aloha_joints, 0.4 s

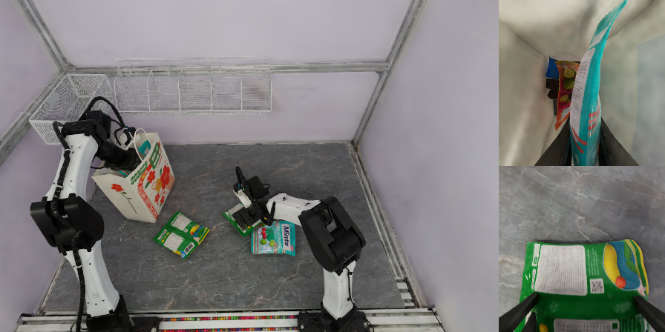R joints 32 110 66 -18 -2 -5, 367 -65 22, 36 28 -89, 61 -79 0, 95. L joints 8 121 127 -82 19 16, 453 313 201, 27 -29 -92, -21 -95 24, 28. Camera -112 -59 881, 64 -1 -77, -2 -100 0
[0.134, 2.114, 2.212, -1.429, 0.332, 0.277, 0.28, 0.564, 1.919, 1.144, -0.319, -0.042, -0.093, 0.97]

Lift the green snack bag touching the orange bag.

[0.122, 2.078, 1.998, -1.269, 0.294, 0.286, 0.21, 0.564, 1.921, 1.144, -0.318, -0.033, -0.091, 0.79]
